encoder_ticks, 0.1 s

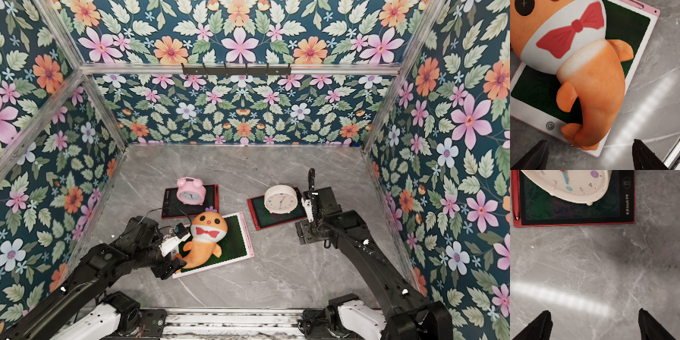R joints 16 63 47 -49 0 1, 243 -238 134, 39 11 -91, 26 -97 0, 72. L joints -26 44 31 -45 13 20, 169 182 112, 35 -41 -84, -77 -64 -1, 71. Camera -131 -67 898, 63 1 -78, 1 -100 0
2226,2764,2578,1491,2044,2059,72,1757,2550,2398,1532,2192,2278,71

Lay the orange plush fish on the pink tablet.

2226,2764,2578,1491,2044,2059,72,1817,2559,2481,1409,2150,2198,72
